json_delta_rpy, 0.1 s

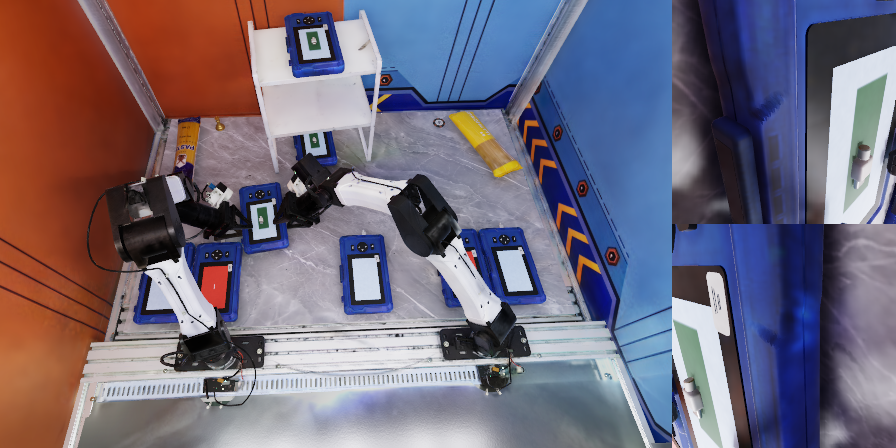R 339 169 26, -7 69 -72, 4 -72 -69, 40. L 322 276 29, 8 -69 -72, 7 -71 70, 41. Camera -179 48 912, 50 -2 -87, -4 -100 0

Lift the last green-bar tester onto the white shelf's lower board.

{"right": {"position": {"x": -1.3, "y": 6.7, "z": 11.2}, "rotation": {"roll": 1.7, "pitch": -0.4, "yaw": 0.9}, "grip": 0.42}, "left": {"position": {"x": 0.8, "y": -3.7, "z": 6.0}, "rotation": {"roll": -1.2, "pitch": 0.0, "yaw": -0.3}, "grip": 0.43}}
